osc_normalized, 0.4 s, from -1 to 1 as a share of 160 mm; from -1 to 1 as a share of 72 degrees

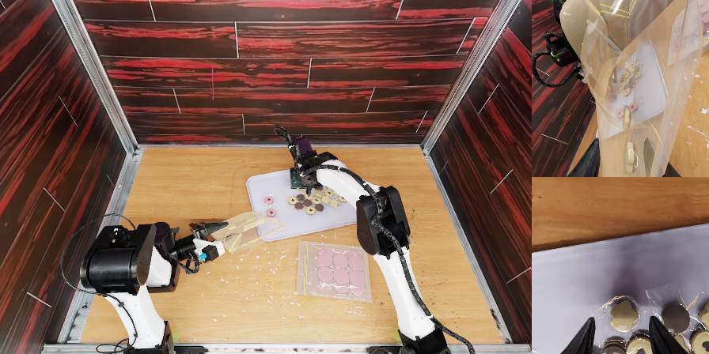R 538 -75 45, 48 1 -88, 5 -100 1, 46. L 310 166 107, 48 -87 -10, -60 -25 -76, 37. Camera -126 52 899, 63 0 -78, 0 -100 0

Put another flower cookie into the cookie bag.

[0.006, 0.004, -0.067, 0.000, 0.000, 0.000, -0.06, 0.000, 0.000, 0.000, 0.000, 0.000, 0.000, 0.28]
